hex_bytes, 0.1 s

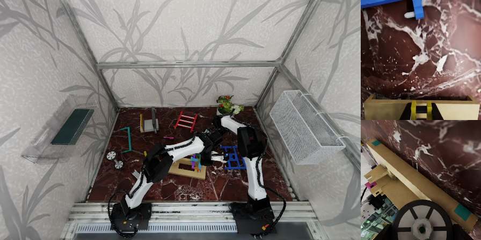R 131 827 453, -68 61 -41, 71 69 -13, 63. L 155 829 357, 25 97 -5, -16 -1 -99, 18. Camera 888, -1 77 64, 100 1 0

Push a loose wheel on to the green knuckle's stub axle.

80080080080080080070B800800800800800800E16
